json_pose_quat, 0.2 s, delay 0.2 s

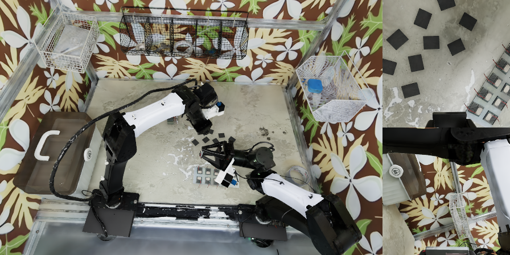R 137 -42 273, 1 99 17, 26 -16 95, 28. L 288 -43 167, 4 -35 -94, -82 -54 17, 22. Camera -169 -16 926, 52 3 -85, 9 -100 2
{"right": {"position": [0.137, -0.042, 0.273], "rotation": [0.098, -0.088, -0.639, -0.758], "gripper": 0.028}, "left": {"position": [0.288, -0.043, 0.167], "rotation": [0.147, 0.873, -0.454, 0.099], "gripper": 0.022}}

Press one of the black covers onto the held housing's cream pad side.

{"right": {"position": [0.137, -0.042, 0.274], "rotation": [0.097, -0.087, -0.639, -0.758], "gripper": 0.015}, "left": {"position": [0.214, 0.011, 0.296], "rotation": [0.386, 0.773, -0.427, 0.266], "gripper": 0.008}}
